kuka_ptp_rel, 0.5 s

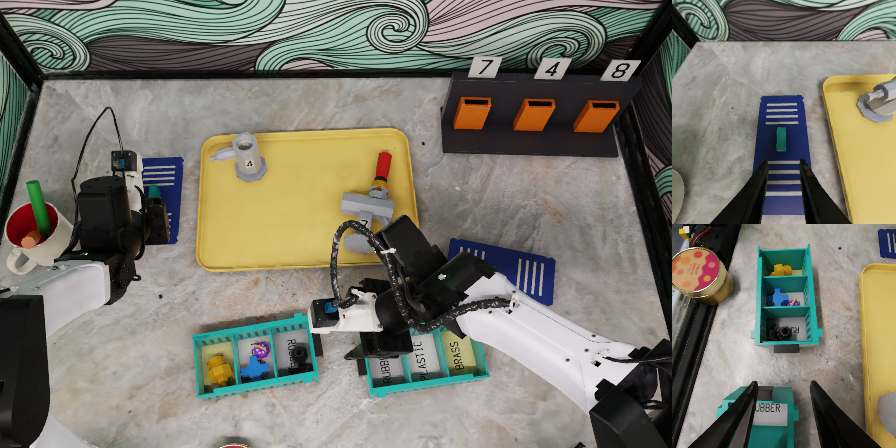R joints 38 95 57 -34 -33 -55, 212 -20 89, -11 59 -80, 99 16 -2, 56. L joints 1 102 45 17 -1 -1, 441 308 56, 76 2 -65, 3 -100 0, 35. Camera 3 2 901, 43 -1 -90, 0 -100 0

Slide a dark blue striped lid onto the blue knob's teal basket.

R: GRIP(54.7)
L: PTP_REL {A1 0.02, A2 0.06, A3 0.37, A4 -0.61, A5 0.15, A6 0.09}
L: GRIP(36.3)
